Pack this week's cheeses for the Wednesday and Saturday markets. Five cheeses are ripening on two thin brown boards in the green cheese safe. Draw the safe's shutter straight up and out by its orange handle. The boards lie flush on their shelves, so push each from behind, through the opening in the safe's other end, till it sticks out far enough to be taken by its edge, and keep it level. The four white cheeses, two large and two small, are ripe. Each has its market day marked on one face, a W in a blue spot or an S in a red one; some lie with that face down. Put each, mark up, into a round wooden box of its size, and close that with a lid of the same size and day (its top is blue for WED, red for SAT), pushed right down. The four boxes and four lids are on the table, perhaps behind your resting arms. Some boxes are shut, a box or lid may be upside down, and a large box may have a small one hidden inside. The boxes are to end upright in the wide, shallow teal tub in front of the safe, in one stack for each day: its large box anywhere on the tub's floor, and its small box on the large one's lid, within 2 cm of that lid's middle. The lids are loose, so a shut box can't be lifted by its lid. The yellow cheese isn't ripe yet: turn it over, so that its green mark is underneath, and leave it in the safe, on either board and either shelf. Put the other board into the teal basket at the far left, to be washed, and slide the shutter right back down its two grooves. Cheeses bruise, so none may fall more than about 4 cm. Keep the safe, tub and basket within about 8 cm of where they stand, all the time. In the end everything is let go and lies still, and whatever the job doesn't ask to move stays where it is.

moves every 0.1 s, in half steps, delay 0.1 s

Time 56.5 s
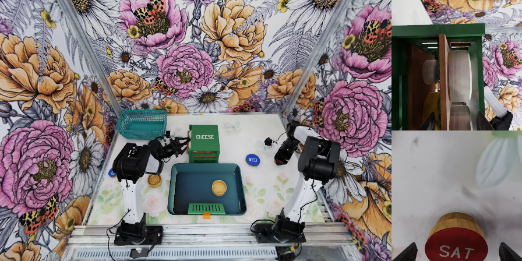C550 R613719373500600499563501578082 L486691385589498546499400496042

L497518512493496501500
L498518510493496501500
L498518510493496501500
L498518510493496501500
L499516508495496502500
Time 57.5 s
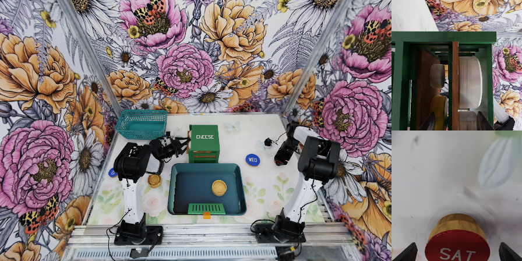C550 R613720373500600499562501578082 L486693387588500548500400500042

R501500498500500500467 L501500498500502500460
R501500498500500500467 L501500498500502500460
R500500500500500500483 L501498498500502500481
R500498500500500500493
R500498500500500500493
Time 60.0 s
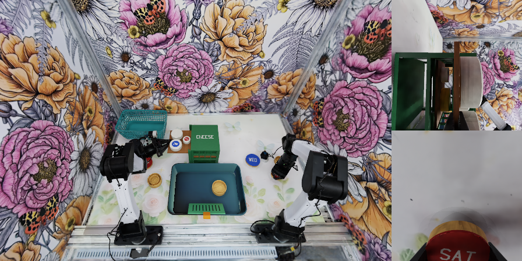C550 R601718349499600494567505574057 L461693388588500548500400500004

R500530520509506500490 L440448492
R500518515507504499490 L469422486
R499508513504504500490 L492422483
R498504510 L523408482507504499496
R497504507 L546414481
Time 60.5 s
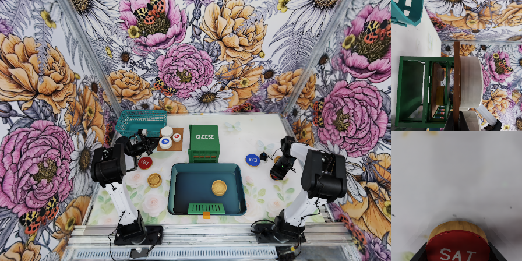C550 R602723351500600498567501574057 L448687387587500549500400501004

R498504505 L540438485
R498502505 L556458488
R498500504 L562478493
R498500504 L552486497496492498496
L563480496501494498496
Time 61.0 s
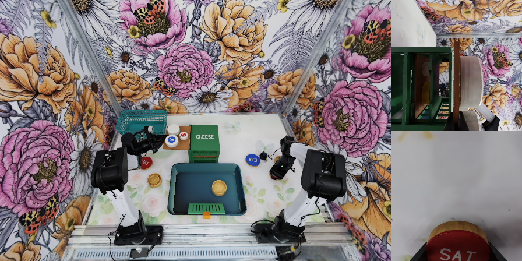C550 R602724352500600499569501573057 L460681384589500545500400501005

L564470498507492499496
L551468499509490500496
L554468496509492500496
L550470496509490500496
L547470497508490497496
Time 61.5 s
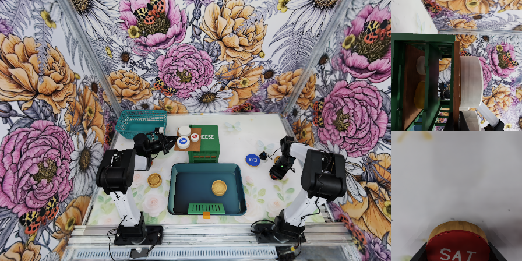C550 R602724352500600499569501572057 L473682384590502544501400503004

L537470497508492497496
L527476499506492496496
L521480498506492496496
L519482498506494496496
L517484497506494496496
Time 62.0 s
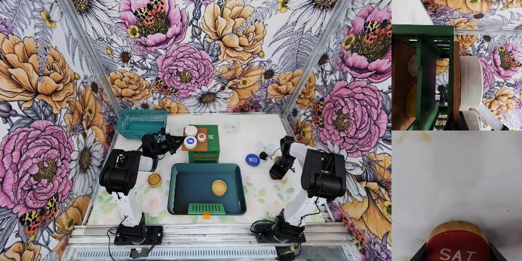C550 R601724352500600499569501573057 L481682383589502546501400502004

L510490498506496496496
L505496498506496496496
L503500497506496496496
L503506497503496497496
L503504497
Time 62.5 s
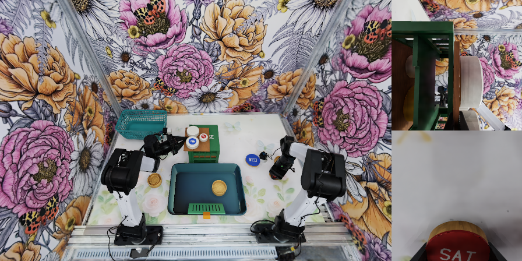C550 R601724352500600499569501573057 L483682383589501546501400501004

hold
hold
hold
hold
hold
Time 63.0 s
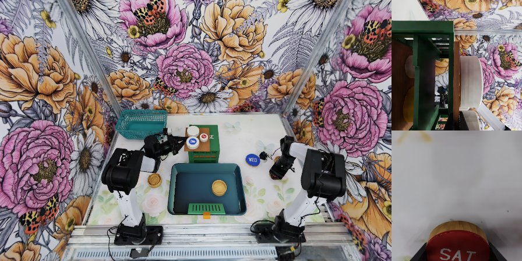C550 R601724352500600499569501573057 L483682383588501547501400500004

hold
hold
hold
hold
hold
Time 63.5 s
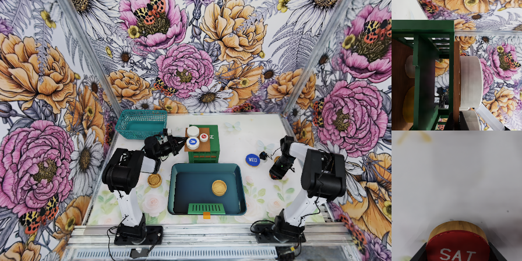C550 R601724352500600499569501573057 L484682383588500548500400500004

R500500500500500500518 L499500502502500501520
R500500500500500500518 L500500500502500501520
R501500498501500498513 L500500500500500500515
hold
hold
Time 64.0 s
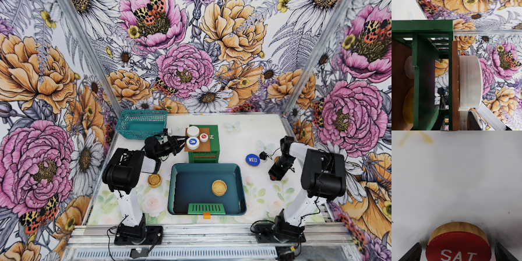C550 R601724352499600499569501573074 L484682383588500548500400499023

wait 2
R502498496
R502484496
R502472496
R502442496 L485500493
R500414500 L472500485
R477408507504504500500 L456500476
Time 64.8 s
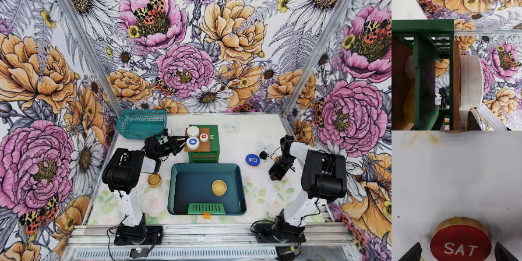C550 R601722352499600498569502573074 L484682383588500548500400499023

R453418503506506505500 L445490471
R434432496505510509500 L442482467505504498500
R425442497504514511500 L458484485501498503500
R422442506508516512500 L474478504498494505500
R418442511511518514500 L488478517493490510500
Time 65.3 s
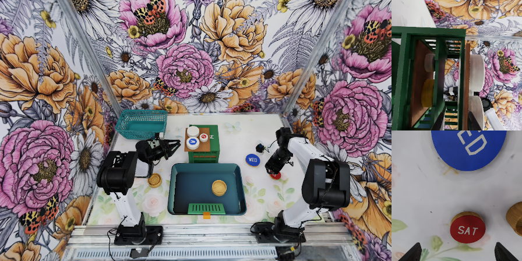C550 R591707354498600504569498573074 L473685380586502551500400504023

R441454508508518510500 L489484519493490510500
R440452510510518511500 L486494516490486513500
R437450513510518511500 L483504508486484516500
R424444518514518513500 L480504504485480519500
R440450517512516512500 L484502501490484517500
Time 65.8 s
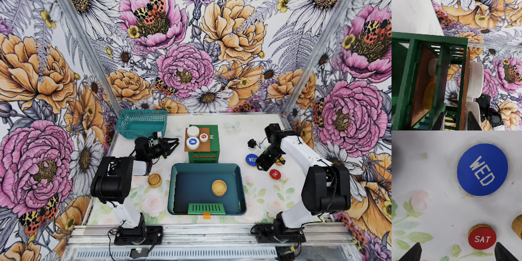C550 R579701356495599509572497569074 L471684381583510555505401511023

R442450516512518512514 L481510494487486518500
R438448516512518512514 L477518483484486521500
R424442518514518513507 L473520472482486525500
R441448515513514510500 L478516475486488520500
R444448516513518510500 L477524472484490521486
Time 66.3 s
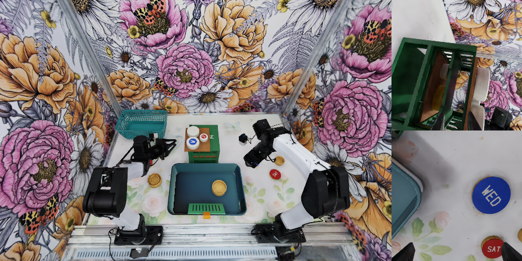C550 R563693358490598516576497565087 L467685379574524562515403520023

R442446517515518511500 L475532469480490524486
R431440521517518512500 L473530463479490528493
R445450519516516509500 L476520470484492521500
R450452523514518508500 L474522471483494523500
R447452524514520508500 L474524471480494524500
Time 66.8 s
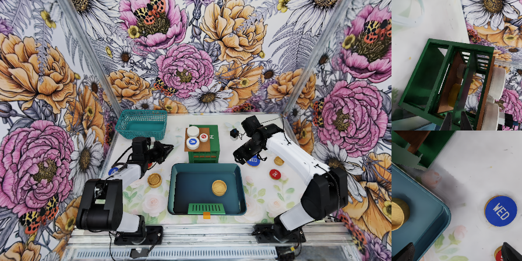C550 R550686359485596523579498561087 L464689374567540563525408531010

R432444529516520509500 L471520467480494528500
R445460524513516506500 L475506478487494523500
R449466525511518505500 L475502478488496525500
R446464526511520505500 L474506475486498526500
R433454531515520507500 L471506472482500529500
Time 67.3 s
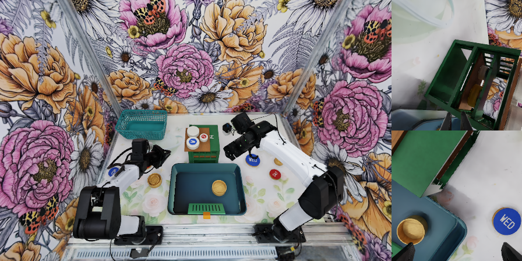C550 R539678361482594530582498557087 L460694369559554560535416542010

R448460527513516506500 L478502477487500523500
R451462526512518508500 L479504473487502525500
R448462527513518506500 L476506470484502526500
R433454531515520507500 L475504469483502527500
R445462525513516506500 L478498475487502523500
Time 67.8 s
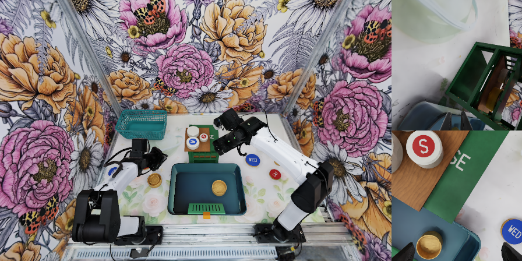C550 R525670364480591537586498552087 L455697365549569553547428551010

R448468531513518506500 L480500471485504524500
R447470535513520506500 L479502469484506526500
R432466544516520507500 L478502466481508527500
R445474534515516507500 L482502472486508522500
R452488542515516507500 L482506468483508523500
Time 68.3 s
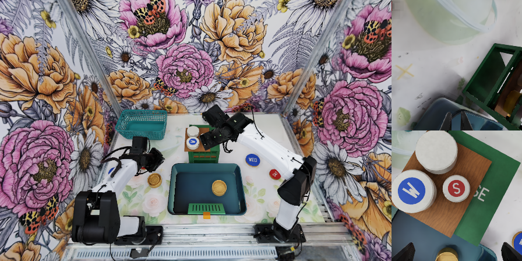C550 R511664368478587544588498547087 L451699361539580546556440557010

R452496557515518507500 L481510465480510524500
R436500572517520510500 L479512464477510527500
R446500561517516510500 L482510472479508521500
R447502559517516510500 L477514463475512526500
R450496563519516511500 L473516457472514529500
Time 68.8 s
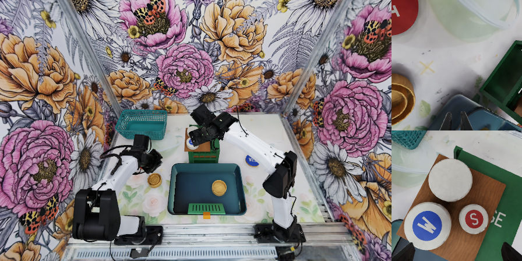C550 R501667374479585549591498541087 L448701357530588536565453559010

R452490562519514511500 L476512461475514526500
R470492546516512509500 L474514455472516529500
R487490529512510508500 L471516452468518532500
R493482525512508508500 L475512458472516527500
R494482524511506505500 L475510458473514525500
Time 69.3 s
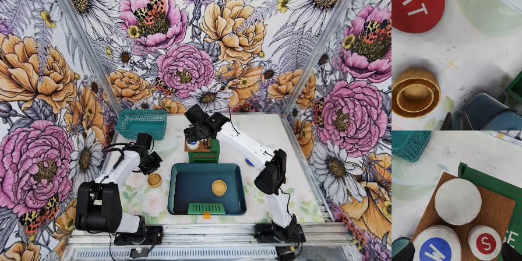C550 R495668380479582553593499538087 L445704352519596522576472559010

R495484522511506505500 L474506460475514522500
R495484520511506505500 L477504463475514522500
R494486517509506504500 L479504464476514520500
R496490514505504502500 L484502468482512516500
R499494508 L484500468483510514500
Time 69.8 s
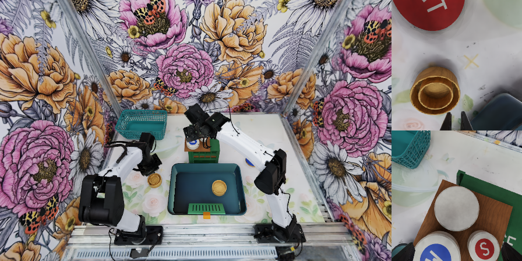C550 R495667382479580557593499536087 L442707349509599510582487556010

R498500504 L483500470483510514500
R500508500 L484500468480512515500
R500508500 L486500472481510513500
R500508500 L488496477484508510500
R500504500 L491492481488506508500
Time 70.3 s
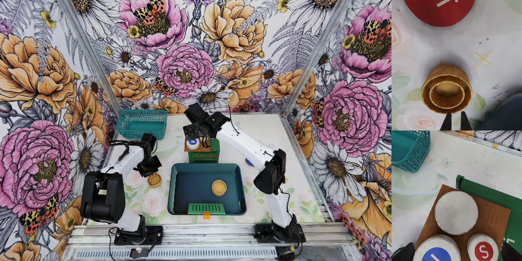C550 R494666383479579558594499535087 L440708346503600504585495553010

L493492481490504507500
L495492482491504505500
L495492482491504505500
L494492484492502503500
L497496488495502502500
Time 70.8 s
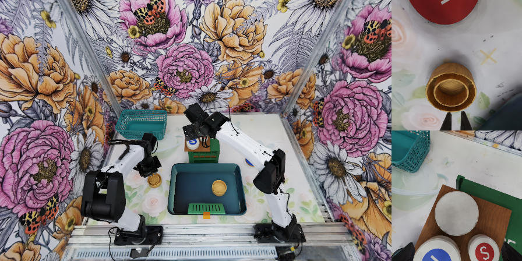C550 R494666383479579558594499535087 L439707345501600501586498551010

R503502497 L498498490
R503502499 L498500495
R501502498
hold
hold
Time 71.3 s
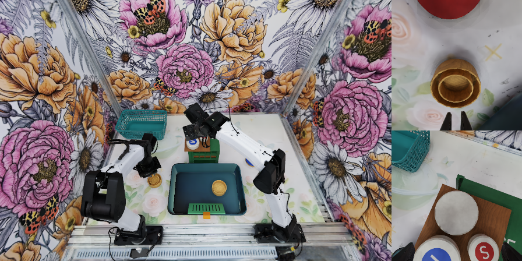C550 R494666383479579558594499535087 L439707344501600499586500550010

hold
R500506509500490500490 L501524498
R500510515499480502490 L502548495
R493520525499474502493 L502564495
R494526532502474501500 L503566497
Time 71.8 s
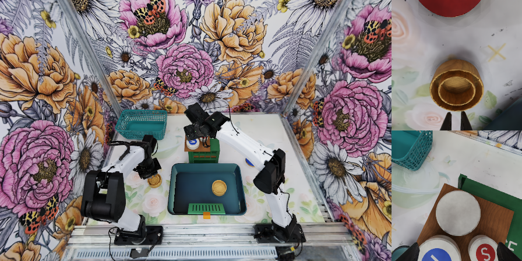C550 R494667383477580556592499539078 L439710342500600498586501550010

R490518526504480502500 L505548509
R482528520502484501500 L505538513
R477532518500488500500 L503534512
R478534519499492502500 L504534506
R484528517499494502500 L504530502
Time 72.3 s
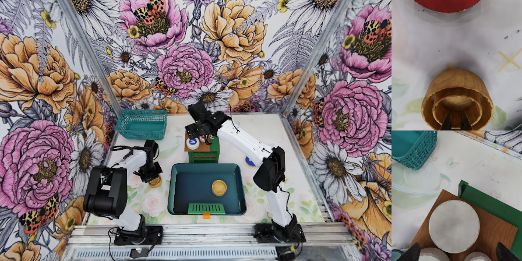C550 R494670387473579554589499546077 L439718342501600499586500550010

R488514517503494503500 L503522503
R490508517505496504500 L503516503
R489512519503496503500 L502512501
R490520517 L502512496
R490524517 L502512496
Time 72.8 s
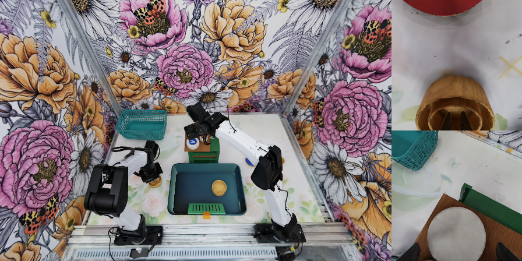C550 R492674390472580554588500547077 L439720343501600500587499550010

R492514514 L502510496
R491502509 L501506498
R492496507505496504500
R494494508505496504500
R494494508505496504500
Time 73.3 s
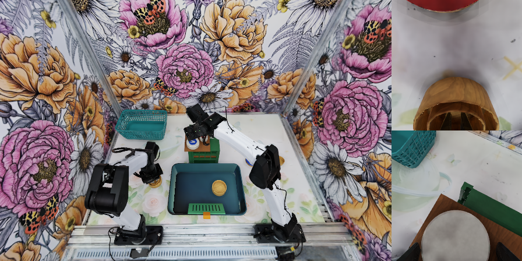C550 R492677391473580553588499547077 L439722343501600499587500550010

R496498505
R498500504
hold
R500494500
R500490500
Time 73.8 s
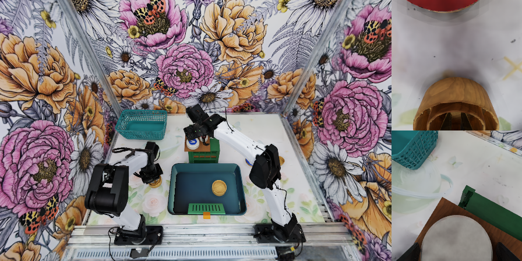C550 R491678392471580553588500548077 L439722343501600500587500550010

R501490498
R501492498
R501492498
R501492498
R501492498
R501492498500500500479 L500500500498500499531
R501492498500500500479 L500500500498500499531
R501492498500500500488 L500500500500500500516
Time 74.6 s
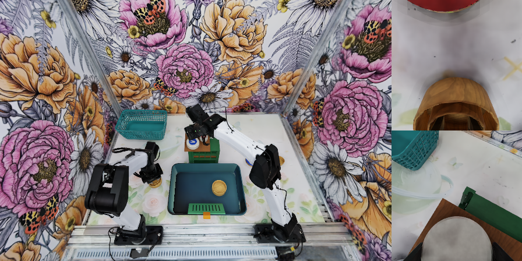C550 R491678392471579553588500548065 L439721343501600500586500550025

R501492498500500500492 L502502496497500501514
R501492498500500500492 L501502498497500501514
R501492498500500500492 L499502497497500501514
R500494500 L499502497497500501514
R499494502 L501500498497500501514
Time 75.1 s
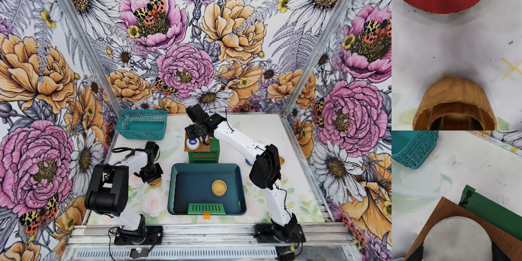C550 R491678391471580553588500548064 L439721343501600500586499551026

R497484503 L501488498497500501514
R497474503 L499474497497500501514
R497464503 L499444497500500500514
R499470502 L499418506504500500514
R500484500 L475410502507500499514
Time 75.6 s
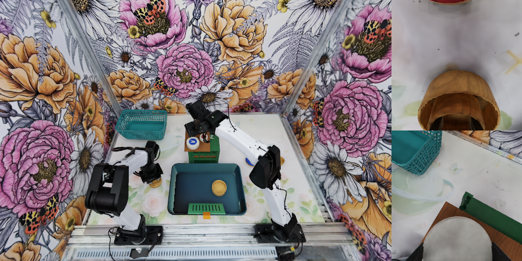C550 R491670391469577555587501548064 L439719342500600496586502550026

R500498500494500493490 L451416493507500499514
R499518502491500491490 L441438480503502499514
R499542502488500488490 L432460476500506500514
R499556502488500488490 L427474478502510501514
R498560504490500489490 L417478480506510501514
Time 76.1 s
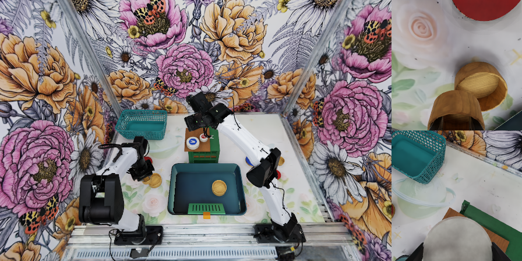C550 R491659391467575557587502549063 L430708339501600496585501553026

R496554505492500490490 L438482487508512501514
R495552506493500492490 L448506485508514501514
R495552506493500492490 L454528486506514501514
R495546506494500493490 L450538488506512501514
R495534506495500496490 L462522507510510502514
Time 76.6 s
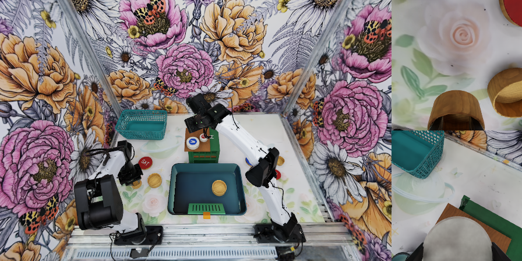C550 R491664391469578554587501548063 L418711334502600494585501552026

R495516506 L477524518512510503514
R496498505 L486528520512510503514
R498488504 L489534515510506502514
R498486504 L489530515510504502514
R498486504 L487520518512502503514
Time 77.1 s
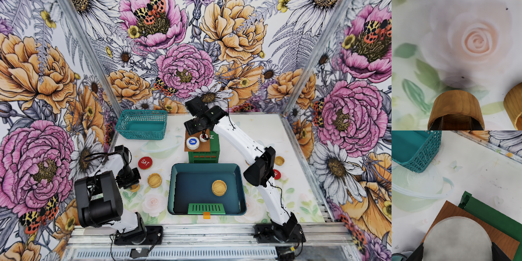C550 R491668391471581552587500549063 L415717333502600494587501549026

R499486502 L487516518512502503514
R499488502 L490514517512502503514
R500492500 L491516516509502504514
R500494500 L491516516507502503514
L491514516507502503514
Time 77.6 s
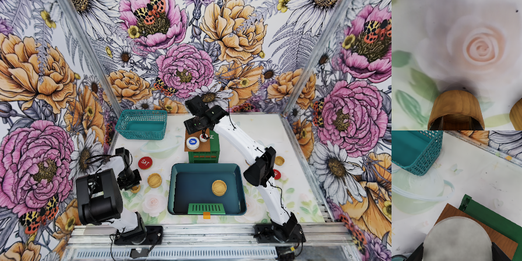C550 R490667392470579553587500549063 L415721333502600496587500549026

L492508514507502503514
L492502512509502504514
L492502512507502503514
L492502512507502503514
L492502512507502503514
L492502512507502503514
L493502510507502503514
L493502510507502503514
L493502510507502503514
L493502510505502502514
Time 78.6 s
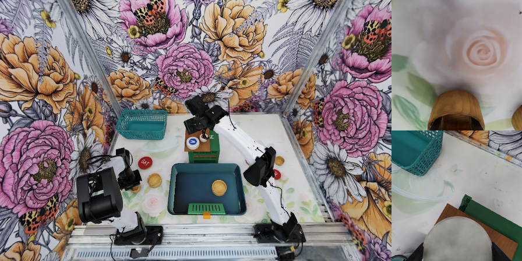C550 R490667392470579553587500549063 L415722334502600496587500549026

L493502510505502502514
L493502510505502502514
L493502510505502502514
L493502510505500502514
L493502510505500502485
L493502510505500502485
L493502510505500502488
L496498505
